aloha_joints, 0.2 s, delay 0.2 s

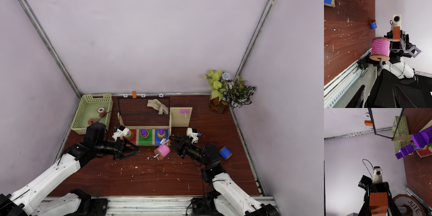R joints 20 52 13 43 -39 101, 239 -107 238, 52 85 3, -10 9 -99, 20. L joints -25 62 43 -19 58 -57, 185 59 237, 1 -95 -32, 2 -32 95, 40. Camera -112 -68 900, 63 0 -77, -1 -100 -1
[-0.438, 1.076, 0.743, -0.335, 1.013, -0.997, 0.44, 0.355, 0.907, 0.223, 0.758, -0.687, 1.761, 0.21]

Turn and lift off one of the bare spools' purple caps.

[-0.420, 1.183, 0.958, -0.738, 0.812, -0.707, 0.43, 0.229, 0.919, 0.159, 0.762, -0.580, 1.750, 0.00]
